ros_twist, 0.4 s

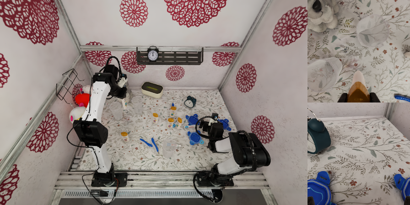R 355 -349 93, 92 -21 -33, -20 -98 4, 93. L 428 249 275, 39 -16 -91, -33 -94 2, 23. Camera -130 53 879, 64 0 -77, 0 -100 0

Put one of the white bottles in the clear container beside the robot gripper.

right_twist: {linear: {x: 0.000, y: 0.000, z: 0.000}, angular: {x: 0.00, y: 0.00, z: 0.00}}
right_gripper: {position: 0.093}
left_twist: {linear: {x: 0.033, y: 0.150, z: -0.011}, angular: {x: 0.00, y: -0.16, z: -0.20}}
left_gripper: {position: 0.019}
